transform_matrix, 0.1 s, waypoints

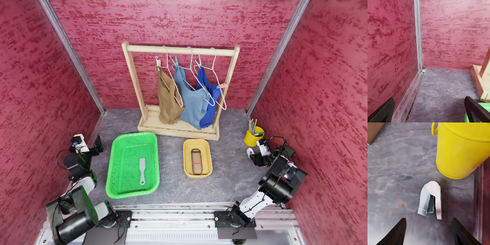R 326 -498 59, 66 17 -73, 23 -97 -2, 63. L 332 451 207, 98 21 -2, 21 -98 1, 92. Camera -120 -26 899, 64 -3 -77, 0 -100 3
right matrix: 0.711 0.232 0.663 0.326 0.158 -0.973 0.170 -0.498 0.685 -0.016 -0.729 0.059; gripper: 0.063
left matrix: 0.017 0.211 0.977 0.332 0.010 -0.978 0.210 0.451 1.000 0.006 -0.019 0.207; gripper: 0.092

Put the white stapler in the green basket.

right matrix: 0.661 0.167 0.732 0.351 0.105 -0.986 0.130 -0.493 0.743 -0.009 -0.669 0.029; gripper: 0.064
left matrix: 0.017 0.209 0.978 0.332 0.011 -0.978 0.209 0.451 1.000 0.007 -0.019 0.206
